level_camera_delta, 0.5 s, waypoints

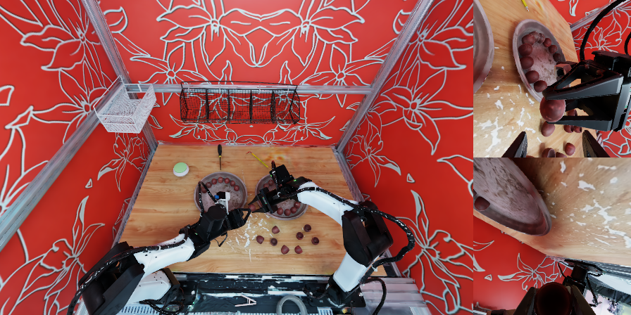R 74 745 379, -76 65 -8, 44 41 -80, 29. L 36 728 347, 73 36 58, 55 -81 -18, 51. Camera 861, 0 75 66, 100 -1 0

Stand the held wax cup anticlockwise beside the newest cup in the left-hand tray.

R502487500503500505494 L498488503506498496501
